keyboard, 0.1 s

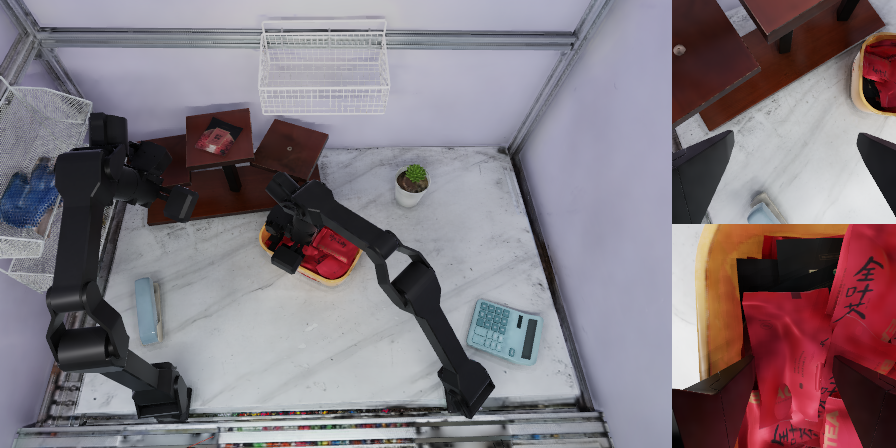R -72 916 443, -18 98 4, 44 4 90, 53. L -324 715 456, 17 90 40, 92 0 -40, 86. Camera 967, 2 87 49, 100 -2 0

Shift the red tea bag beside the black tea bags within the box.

R> d1 w1 x9
